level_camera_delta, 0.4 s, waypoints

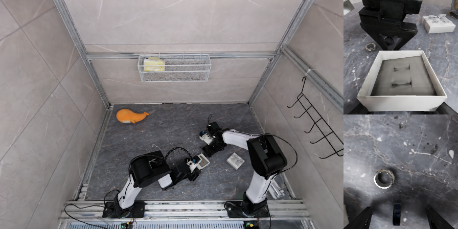R 241 887 440, -10 99 11, 81 1 59, 79. L 148 883 347, 73 43 53, 58 0 -81, 69. Camera 901, 0 76 64, 100 0 0

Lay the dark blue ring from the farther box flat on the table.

R496490501504502502489 L499501500499500500497
